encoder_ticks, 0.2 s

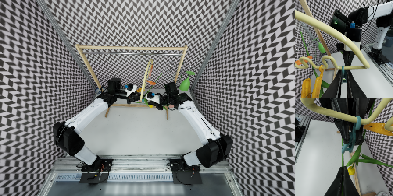R joints 19 88 87 -47 -41 -54, 332 -67 280, 24 79 -57, 96 -13 24, 4. L joints -25 99 90 -13 67 31, 339 -16 341, -5 -99 -15, -98 8 -18, 13. Camera -40 -53 795, 63 1 -77, 0 -100 -1
2267,3049,3038,1512,1580,1431,4,1768,3169,3070,1902,2816,2401,13

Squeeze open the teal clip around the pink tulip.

2273,3070,3108,1474,1585,1441,0,1768,3169,3069,1902,2816,2400,6
